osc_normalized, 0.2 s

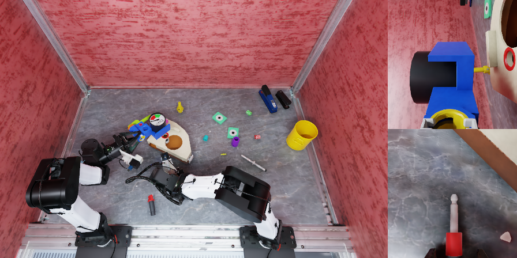R 243 71 14, 58 22 -78, 37 -93 1, 29. L 357 195 149, 63 -77 -6, -1 7 -100, 36. Camera -83 -38 924, 52 1 -85, 1 -100 -1

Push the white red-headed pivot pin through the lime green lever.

[0.000, 0.003, 0.000, 0.000, 0.000, 0.000, 0.40, 0.000, 0.000, 0.000, 0.000, 0.000, 0.000, 1.00]
